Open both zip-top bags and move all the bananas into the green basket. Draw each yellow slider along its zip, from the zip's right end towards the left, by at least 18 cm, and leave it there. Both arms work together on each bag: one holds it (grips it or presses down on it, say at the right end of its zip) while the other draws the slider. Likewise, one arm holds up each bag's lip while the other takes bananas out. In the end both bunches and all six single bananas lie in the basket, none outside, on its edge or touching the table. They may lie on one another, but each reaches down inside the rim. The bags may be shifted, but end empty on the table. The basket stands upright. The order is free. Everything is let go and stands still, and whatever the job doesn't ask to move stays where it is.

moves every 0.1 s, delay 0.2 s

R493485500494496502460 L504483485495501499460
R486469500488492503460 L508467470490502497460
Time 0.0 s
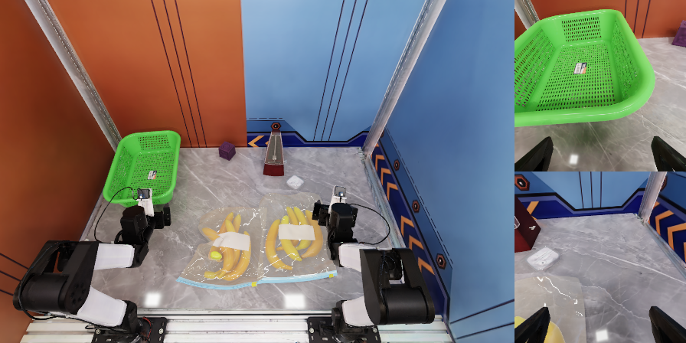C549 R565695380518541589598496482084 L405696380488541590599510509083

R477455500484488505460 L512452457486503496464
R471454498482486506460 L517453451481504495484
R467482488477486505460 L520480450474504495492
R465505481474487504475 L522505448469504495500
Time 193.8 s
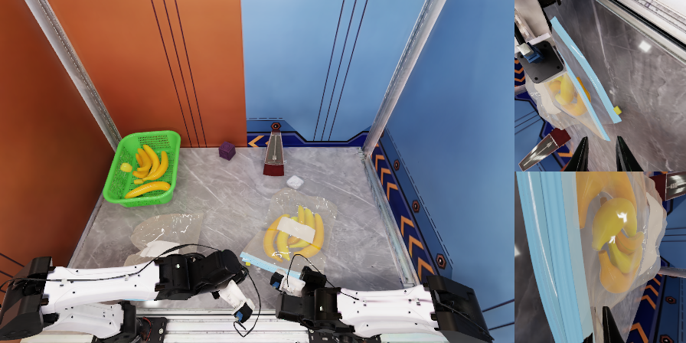C549 R537704326503554584521417552008 L489688315550579535431561462026

R499484499482500508493
R495481498479498508493
R494483498478496507493
R494486497476494507493
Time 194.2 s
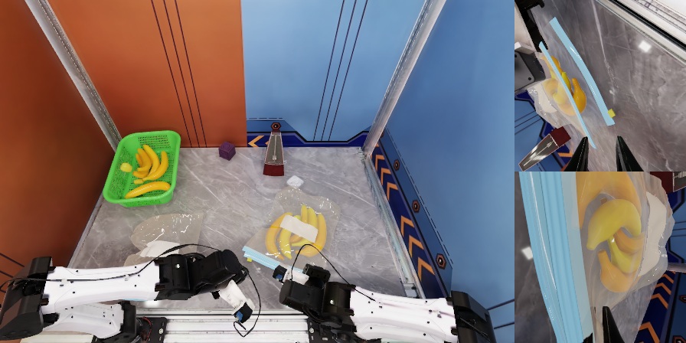C549 R539700327501564576532427561008 L489688315550579535431561462026

R493486497476493509493 L511506508503493500500
R490484499476492511493 L522512516507486500500
R487488497483490510493 L521512515506487500500
R486488498483490510493 L523512516508484498500
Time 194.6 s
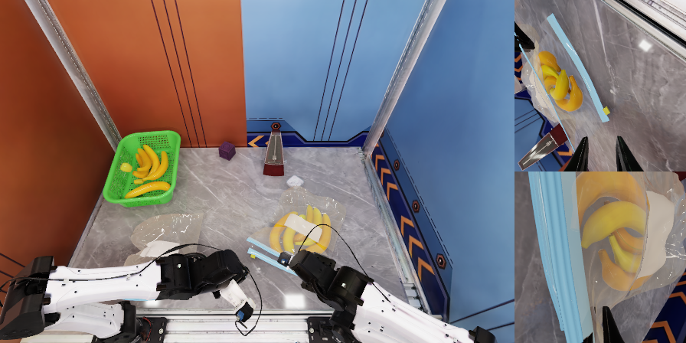C549 R541696328499580560539445574008 L492690317547579539432561459026

R487488499482490511493 L524510518510481496500
R489482504480493513493 L530513521513478495500
R489481506480493515493 L529518521513476495500
R487486501485491513493 L517510516511482495500
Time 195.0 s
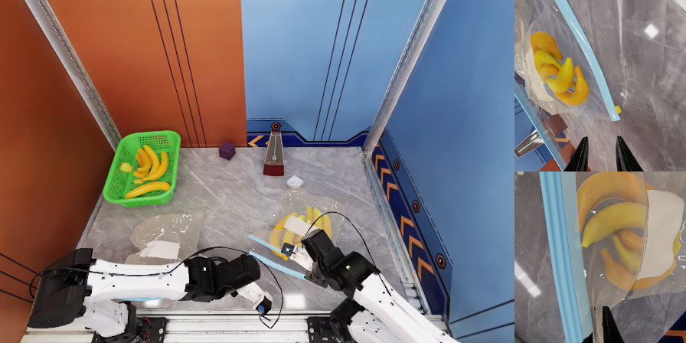C549 R542693330492590542543465583008 L501698323538575555440564453026

R486489498492491510493 L514507515511483494500
R486494493496492507493 L512505513511484493500
R488494494497494505493 L515509512510485494500
R490494496498495505493 L509509507508489496500
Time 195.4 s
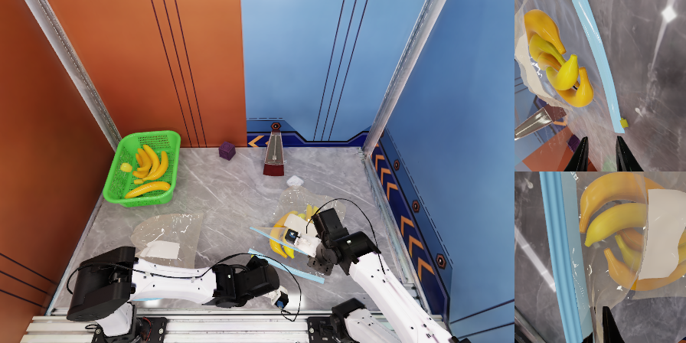C549 R541692331486593534542475587008 L506701328531568566449571451026

R491494496498495504493 L505508506507490497500
R492494498499496504493 L505505505507491497500
R494495501500498503493 L506506504507492497500
R495496502 L504508503506493498500
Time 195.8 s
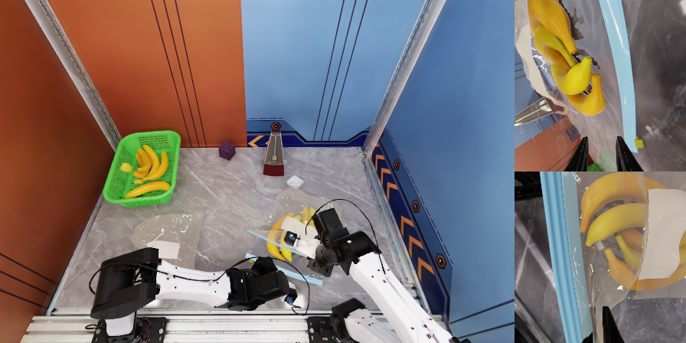C549 R540691329483594530539478589008 L509705331526563574457576450026

R497498503 L502508502506494499500
R498498503 L503507502506494499500
R499499503 L503507502506494499500
R500499503 L502506501505495499500
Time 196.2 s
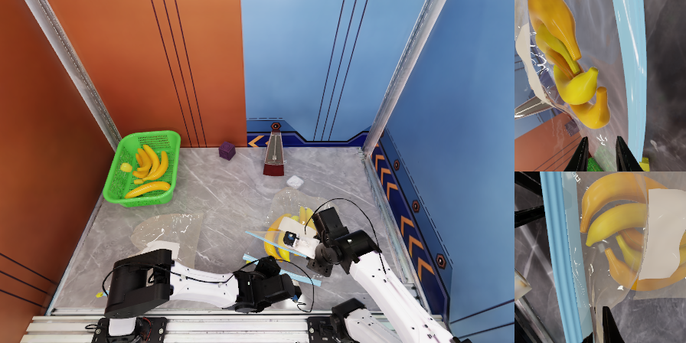C549 R539691329481594530539479590008 L510707332523560577461578451026

R500499503 L500504500504497500500
R500499502 L499502498503498500500
R500499502 L499502497
R500499502 L499502497
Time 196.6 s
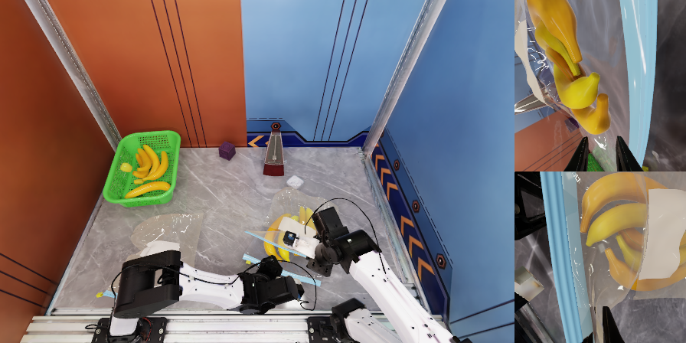C549 R539691329481594530539479590008 L511708333521557579464580452026

L499503497
L499503498
L498503499
L499501500
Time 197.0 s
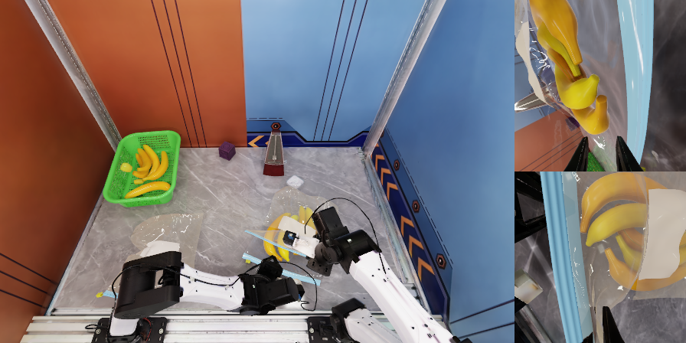C549 R539691329481593531539479590008 L511708332520556580464580453026

hold
hold
hold
R501502500
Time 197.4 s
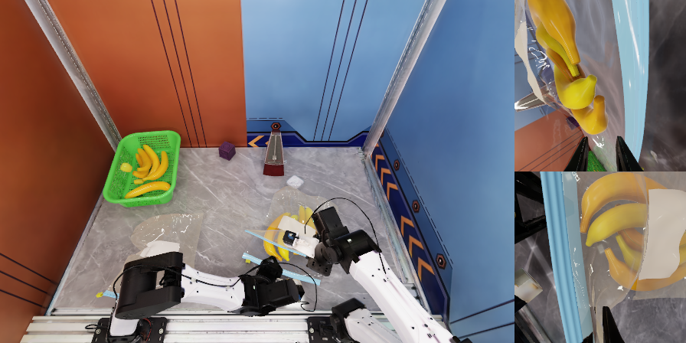C549 R539690330481593531539478590008 L511708333520556581464581453026

R501504500
R501506500
R501508499
R501509498
R501509497
R502509496
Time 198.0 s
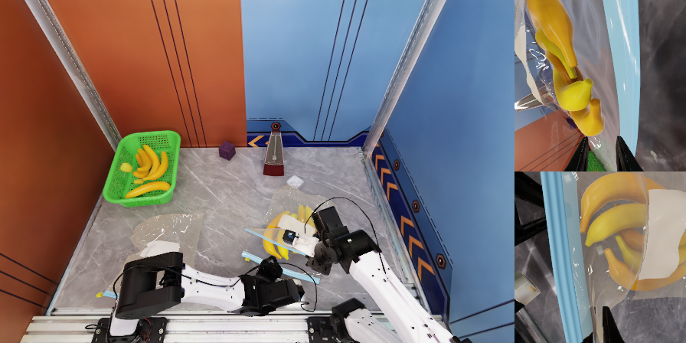C549 R538690330480593532539477589008 L511708333520556581464581453026

R502509496
R502509495
R503509495
R502507495
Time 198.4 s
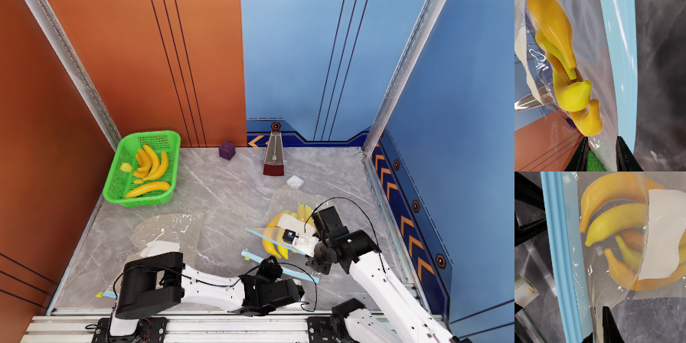C549 R538691331480592533539477589008 L511708333520556581464581453026

R502504497
R502503498
R501503498
R501503498
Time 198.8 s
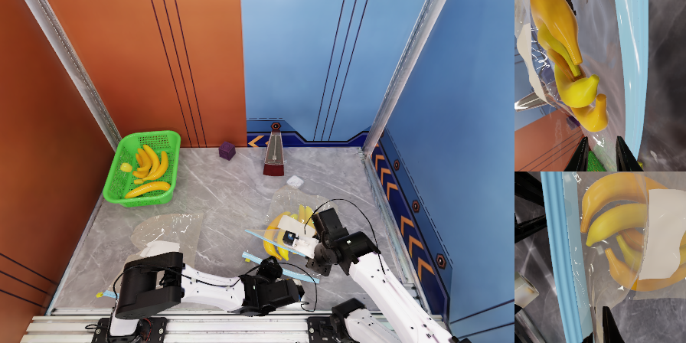C549 R538692330480593532539477589008 L511708333520556581464581453026

R501503498
R501503498
R501502498
R501502498
R501502498
R501502498
R501502498
R501502498
R501502498
R501502498 L502502502501502499500
R501501498 L504503503503504498500
R501501498 L505505505504505496500
R501501498 L504508507504505497500
R501501498 L506509511504505497500
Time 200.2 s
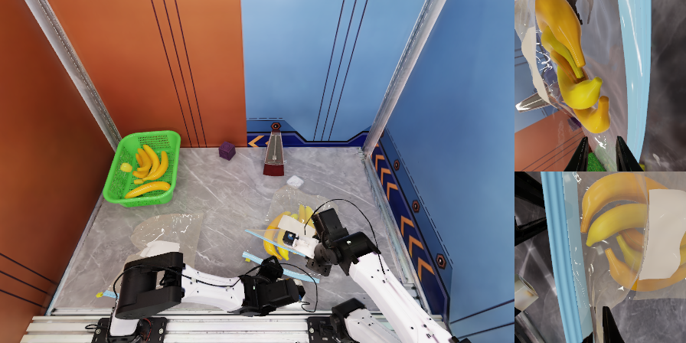C549 R538692330480593532539477589008 L512709333523553581464582456026

R501501498 L508508513503504496500
R501501498 L506506513502503497500
R501501498 L503505514501502497500
R500501498 L502505512
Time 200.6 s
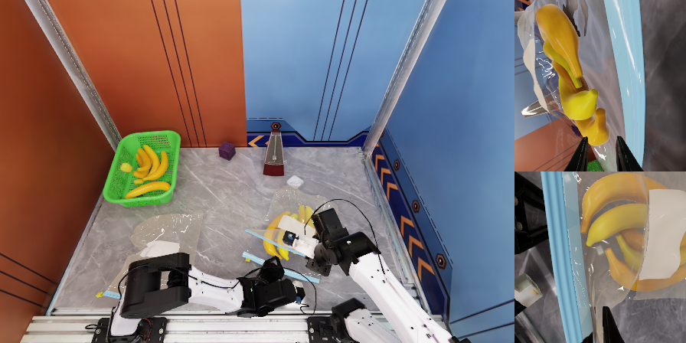C549 R538692330480593532539477589008 L515711335528551582464584460026

R500501498 L501506512
L500508511
L500506509
L501505509
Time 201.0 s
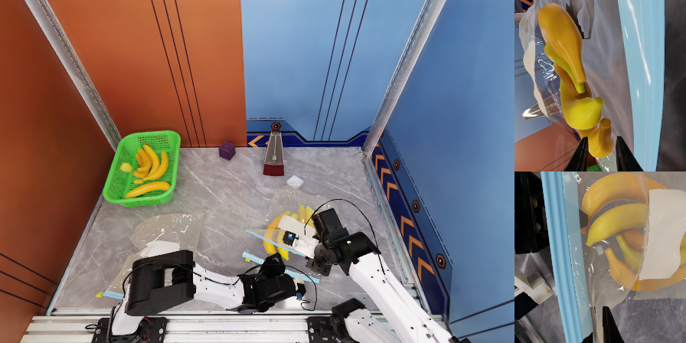C549 R538692330480593532539477589008 L515712337529550582464585461026

L502504510
L502503510
L501502509500500499474
L500502507500500500474
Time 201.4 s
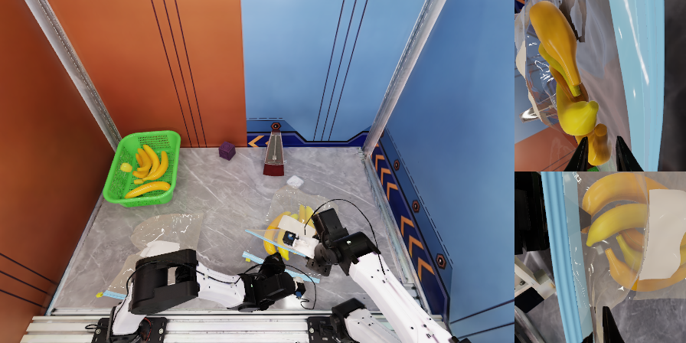C549 R539692330481593532539477589008 L516713339529550582464585461019

L500501506500500500489
L501500506500500499491
L501500506500499499491
L501500505500499499491
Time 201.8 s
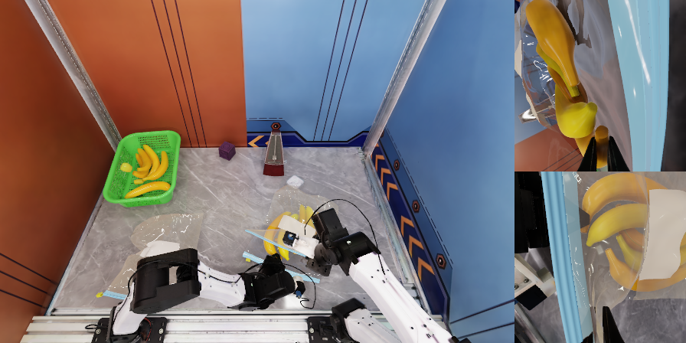C549 R539692330481593532539477589008 L516714339529550582463585461010

L500500503
hold
hold
hold
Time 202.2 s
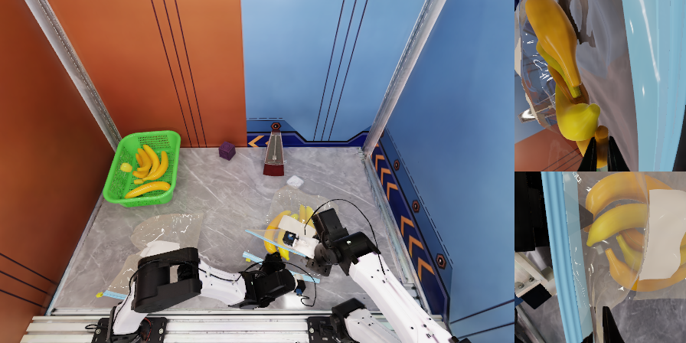C549 R539692330481593532539477589008 L516714340529550582464585461010

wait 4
L498498493498498496491
L496496487497496493491
L492493478495494489491
L488490473494492487491
L484487464492492486491
L482485460490492485491
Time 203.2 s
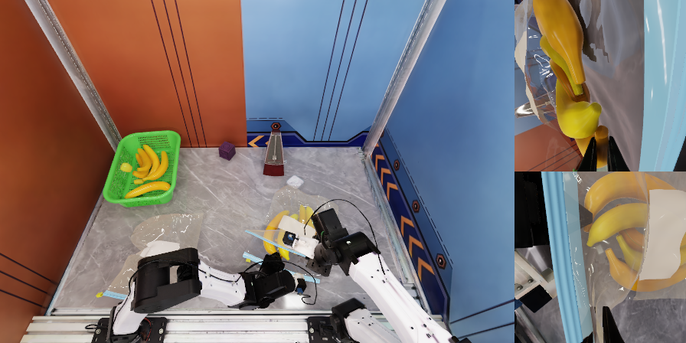C549 R539692330481593532539477589008 L515713336529550582476587456010

L479482458489492485491
L477479457488492485491
L479481466491493488491
L480482466493493491491
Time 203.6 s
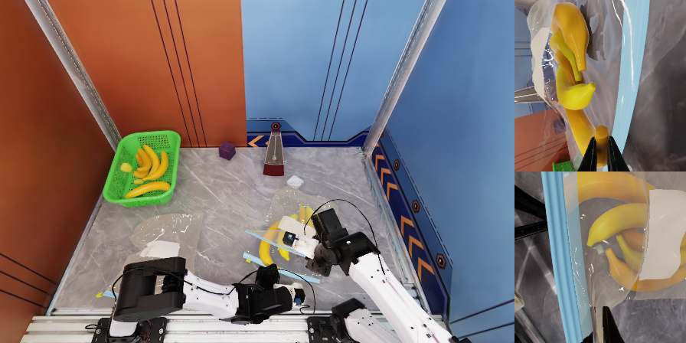C549 R539692330481593532539477589008 L512709325532553578489584447010

L480484464495494493491
L478483458497495495491
L482483470499496496491
L480476474502494496491
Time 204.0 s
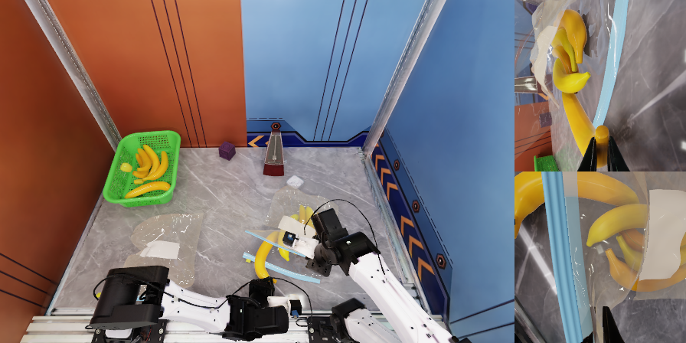C549 R539692330481593532539477589008 L509706313533557575498580441010

L478470476504493495491
L477463474506492494491
L483463477506494494491
L482461490506492493491
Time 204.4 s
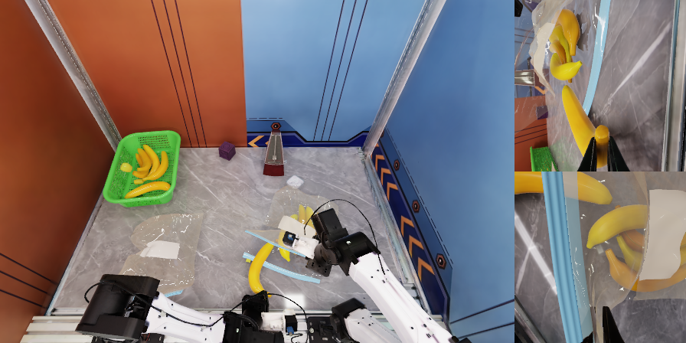C549 R539692330481593532539477589008 L504702302533556576502580440010

L479463502505491494491
L478463506505491495491
L482464505504493495491
L485467504504494495491
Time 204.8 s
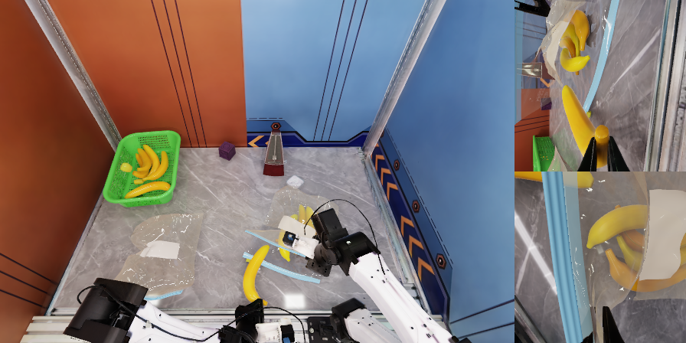C549 R539692330481593532539477589008 L500696300529554579509580441010

L486471504504495496491
L487473503504496497491
L489474502504497497491
L490473502504498496491
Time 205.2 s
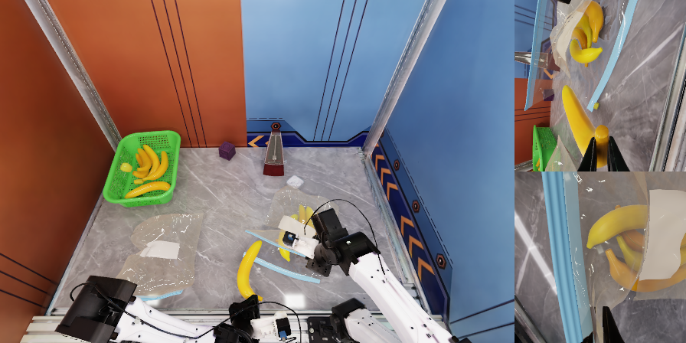C549 R539692330481593532539477589008 L498693301527554580514580442010

L490472502505498496491
L492474501505498496491
L493477500505499497491
L495480500504500498491
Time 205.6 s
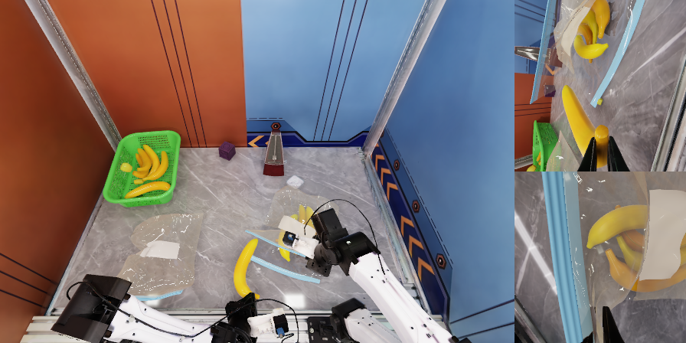C549 R539692330481593532539477589008 L496691302526553581517580442010

L495481500504500498491
L496481500504500498491
L496481500504500498491
L497483500504501498491
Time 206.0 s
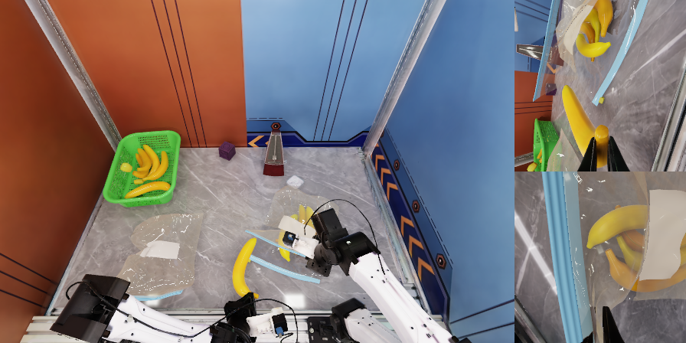C549 R539692330481593532539477589008 L495689302525552581517580443010

L498489501503500499491
L499496501
hold
L500502500
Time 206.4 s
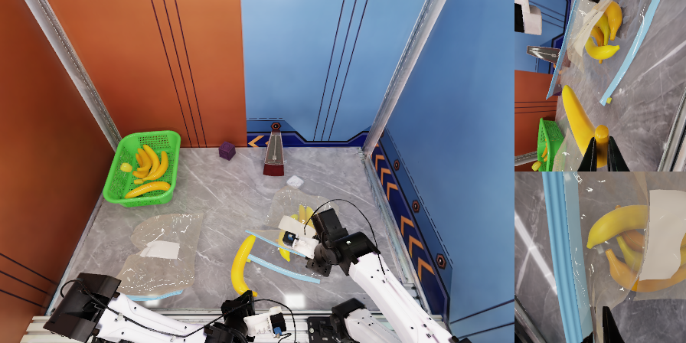C549 R539692330481593532539477589008 L495685302527549583519582445010

L500503500
L501503499
L501503499
L501503499
L501503499
L500503500
L500503500
L500502500
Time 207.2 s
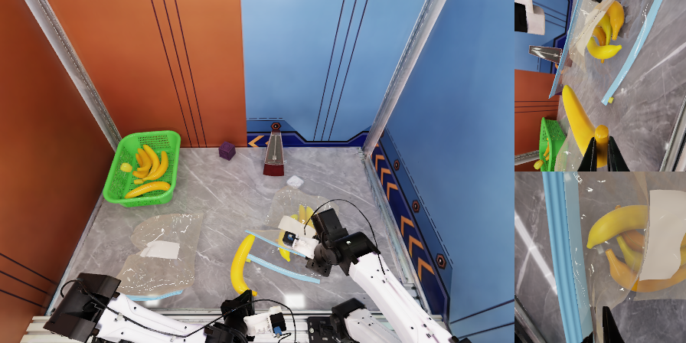C549 R539692330481593532539477589008 L495685302526549583519582445010

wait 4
L498489502492499503491
L496477504485497507491
L492467509479495510491
L485464517476494511491
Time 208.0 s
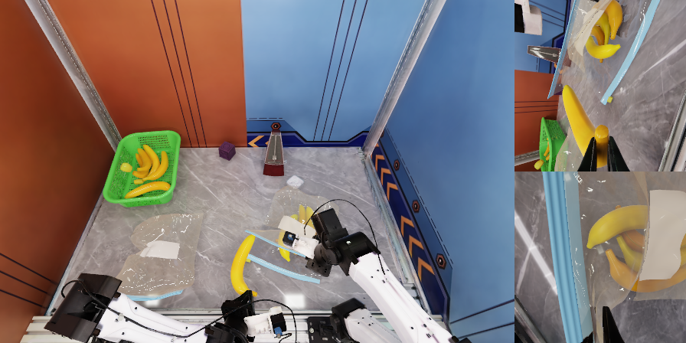C549 R539692330481593532539478589008 L496682301524555580518578440010

L477470526476495512491
L474476530476497512491
L476481529480498511491
L483485529483501507491
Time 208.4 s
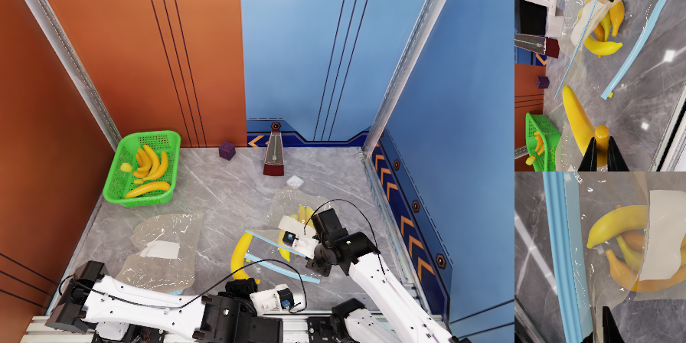C549 R539692330481593532539478589008 L494672311513573567519565426010

L489488528484503503491
L491489533486503501491
L495488525489504499491
L497489525491505497491
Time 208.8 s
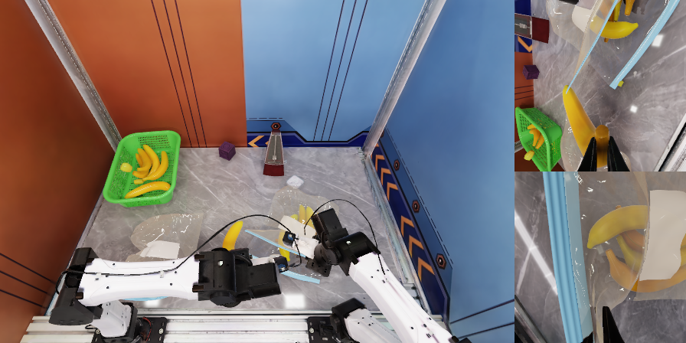C549 R539692330481593532539478589008 L490669324506582557519555419010

L499490527493506495491
L500489536494505494491
L502488529496504493491
L503487529497505492491
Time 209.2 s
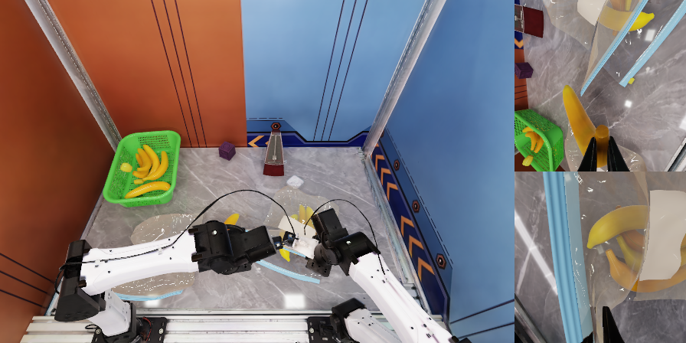C549 R539692330481593532539478589008 L487669333506585552518551416010

L502489531497506492491
L499489538498506492491
L501489532499505492491
L501490530500506492491
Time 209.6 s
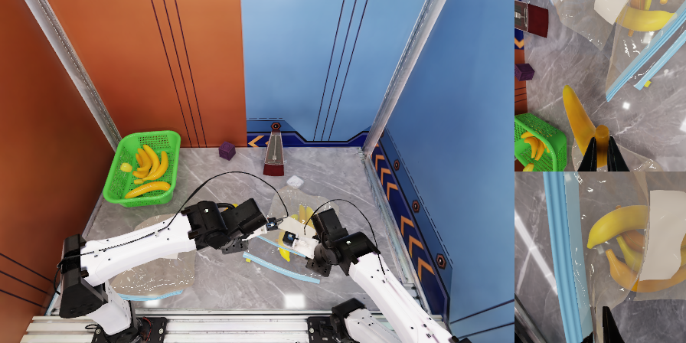C549 R538692330481593532539478589008 L484668344509586550520548414010

L500491532500507492491
L496490539501507492491
L498491533501505493491
L498492531502507493491
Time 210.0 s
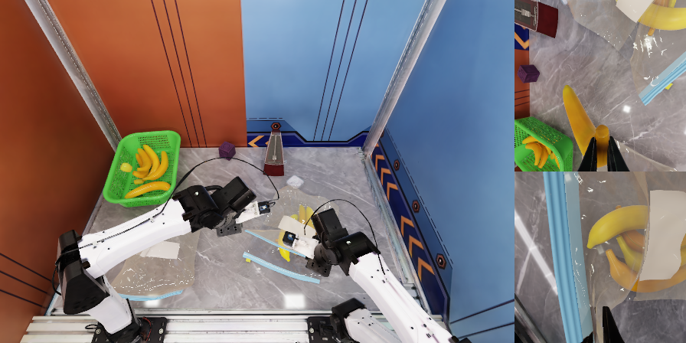C549 R538692330481593532539478589008 L480666356512586550521547414010

L497493533502507493491
L492493538503507493491
L494494532503505494491
L495494531503507494491
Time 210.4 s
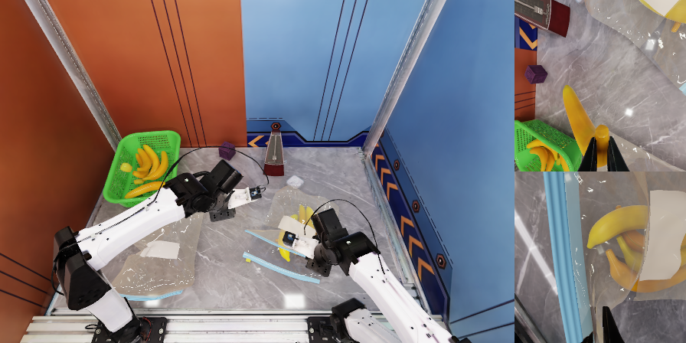C549 R538692330481593532539478589008 L474666367514585551521548415010

L493494532504507494491
L487493537504507494491
L490492531505506494491
L491492530505507494491
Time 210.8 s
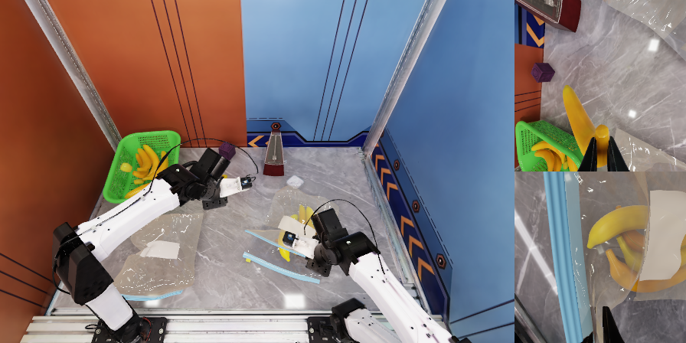C549 R538692330481593532539478589008 L467666376515584552521549415010

L490491530506508494491
L484492535506508494491
L487492530506506494491
L487492528507507494491
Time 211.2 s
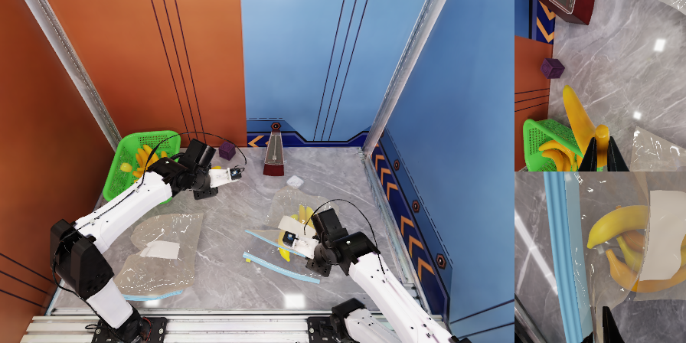C549 R538692330481593532539478589008 L461666383517582554520551416010

L486491528508508494491
L480492532508508495491
L483494527507506496491
L483496525507507496491
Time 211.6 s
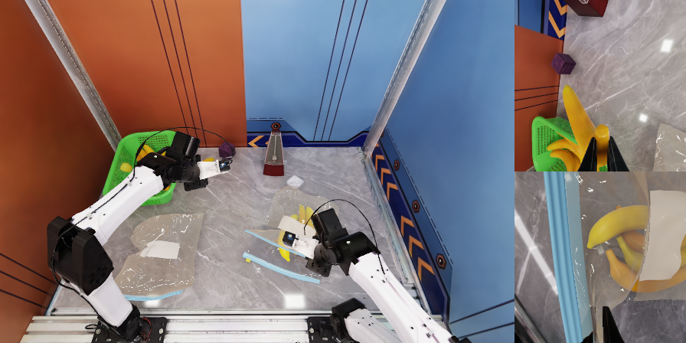C549 R538692330481593532539478589008 L453665392519579558520554418010

L482495525508508496491
L476494528509508496491
L480496523508507496491
L481499522508507497491
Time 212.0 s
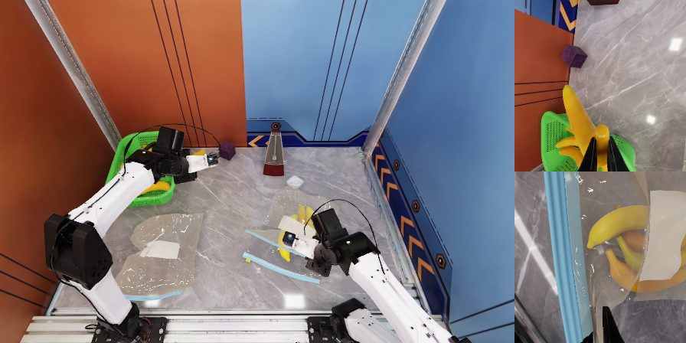C549 R538692330481593532539478589008 L443665399520577561519558421010

L481499522508508497491
L473501525509507498491
L478501520508507498491
L479502519509507498491
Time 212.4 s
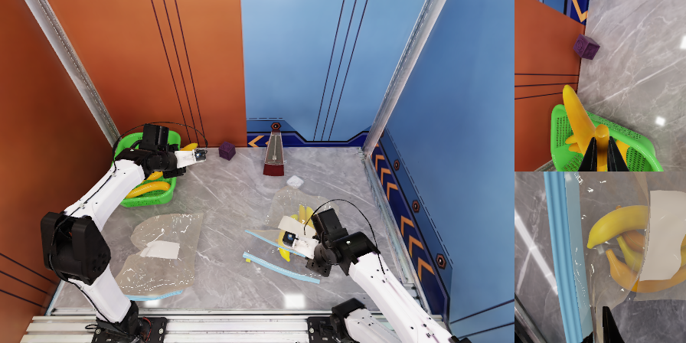C549 R538692330481593532539478589008 L431666406519573565518563424010

L479503520509508498491
L473504523510507499491
L478504520509506499491
L480508518509506499491
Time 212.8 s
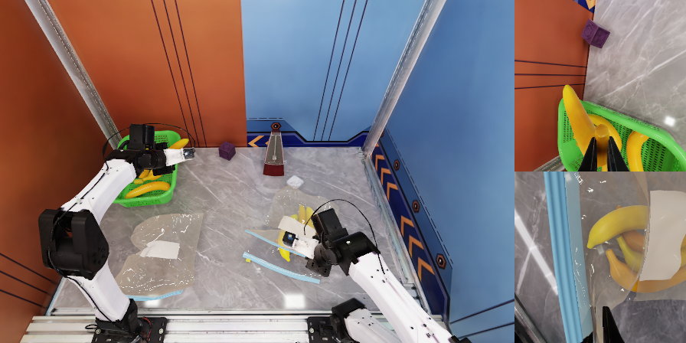C549 R538692330481593532539478589008 L421668412519570569516567427010

L481510519510507499491
L475514522511506499491
L480511519510506499491
L484515518510505499491
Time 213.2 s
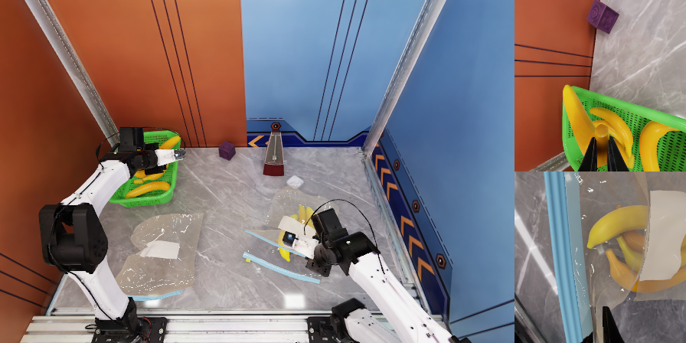C549 R538692330481593532539478589008 L414672416518567572515570430010

L488518518511506499491
L486525519511505499491
L487519516510505499491
L490521514510505499491
